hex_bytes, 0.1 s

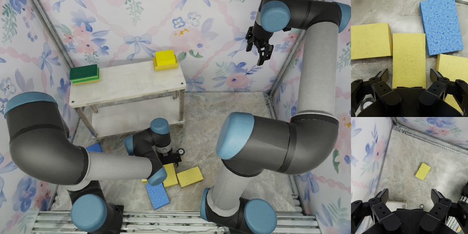R 309 584 699, 0 100 1, 29 0 -96, 85. L -62 1006 391, 6 96 -26, -97 0 -24, 85. Camera 1034, -2 82 57, 100 2 0

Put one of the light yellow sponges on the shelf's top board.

8008008008008008000008098048148008008000C2
